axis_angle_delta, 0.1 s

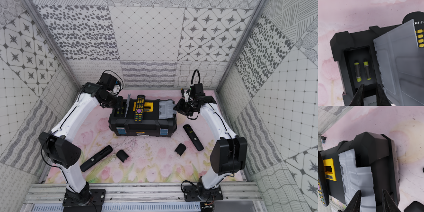R 405 -191 203, 40 48 -79, -16 -81 -57, 30. L 417 141 237, 37 -20 -91, -25 -96 10, 15. Camera -86 -51 896, 60 -4 -80, -3 -100 2

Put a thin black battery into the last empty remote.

right position: 0.8 -0.3 -1.7; rotation: 0.82 -0.44 0.37 11.7; gripper: 3.0
left position: -1.0 1.6 -1.0; rotation: 0.32 0.55 0.77 13.9; gripper: 1.5
